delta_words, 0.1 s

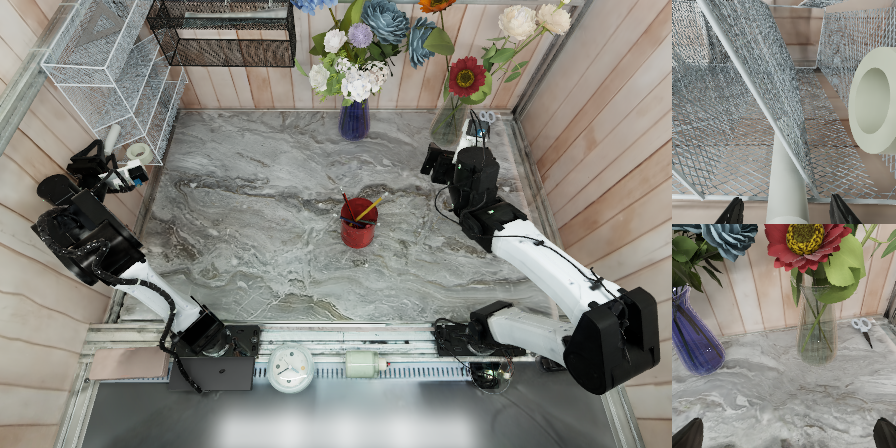R 260 628 526, 7 30 95, 99 10 -11, 94. L -558 673 563, -5 1 100, 0 100 -1, 48. Camera 881, 0 88 48, 100 0 0

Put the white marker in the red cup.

R right 0 L right 0 close 3
